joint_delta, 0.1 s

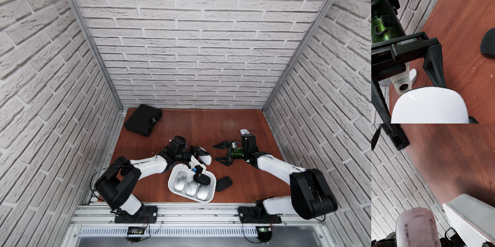R joints 13 80 36 0 -53 78, 282 -104 136, 25 87 -43, -53 -25 -81, 79. L joints -39 89 41 21 43 80, 236 -37 160, 7 -94 -33, -52 25 -82, 56. Camera -111 83 882, 63 -2 -78, 0 -100 2

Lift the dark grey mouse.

R528462529281612477501 L450437534282390469484
